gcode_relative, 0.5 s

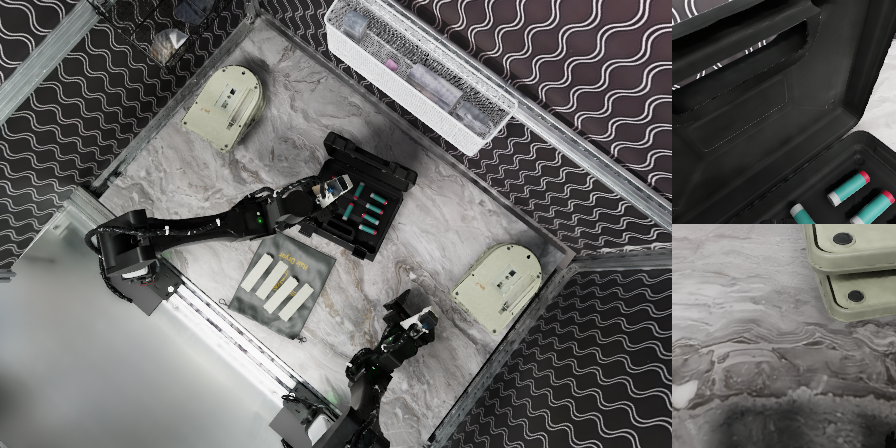R 384 -323 35, 87 -7 -50, -13 -99 -10, 93. L 487 18 162, 87 -28 -40, -37 -92 -15, 4. Camera 309 -103 1096, 10 8 -99, 64 -77 0

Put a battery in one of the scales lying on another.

T2 G91 G1 X-34.2 Y44.5 Z-10.4 A9.1 B19.6 C-26.7 S22.1
